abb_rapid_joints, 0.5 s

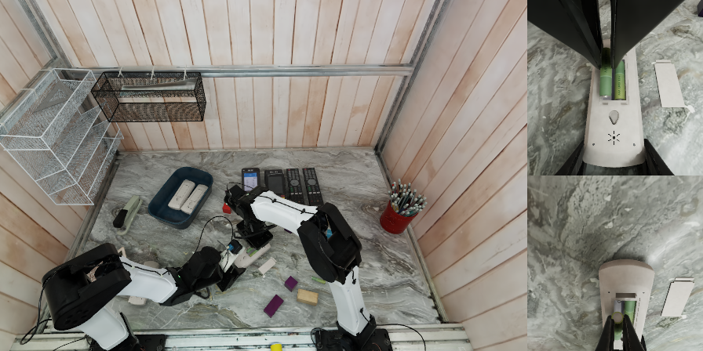R joints 43 117 88 -60 -1 93, 283 -39 44, 0 3 -100, -77 -64 -2, 9. L joints -52 95 24 32 -2 -2, 227 17 13, 50 -60 -63, -77 -64 0, 48. Camera -138 -68 891, 64 -1 -77, -2 -100 -1
T_ROB_R: MoveAbsJ [42.8,116.5,87.8,-59.7,-0.8,92.9], vmax, fine, tool0;
T_ROB_R: g_MoveTo 9.2;
T_ROB_L: MoveAbsJ [-52.3,94.7,24.0,32.0,-2.1,-2.4], vmax, fine, tool0;
T_ROB_L: g_MoveTo 48.5;

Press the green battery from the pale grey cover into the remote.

T_ROB_R: MoveAbsJ [43.0,118.1,88.1,-60.4,-1.8,92.6], vmax, fine, tool0;
T_ROB_R: g_MoveTo 2.0;
T_ROB_L: g_MoveTo 41.5;
